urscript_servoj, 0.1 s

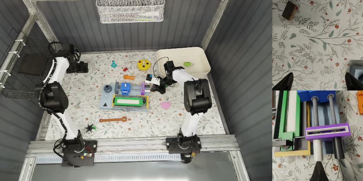R joints 8 105 70 -46 -40 -68, 330 -143 78, 0 66 -75, 98 -14 -12, 0. L joints 3 112 101 -57 2 4, 459 324 146, 36 -1 -93, -2 -100 1, 83. Camera -182 -48 959, 50 1 -86, -3 -100 -3
servoj([0.1468, 1.8334, 1.2136, -0.8102, -0.6985, -1.1787]) # right
rq_move(255) # right
servoj([0.0604, 1.9513, 1.7566, -0.9992, 0.0391, 0.0627]) # left
rq_move(26) # left

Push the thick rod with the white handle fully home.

servoj([0.1546, 1.8439, 1.2124, -0.7989, -0.6939, -1.1707]) # right
rq_move(24) # left
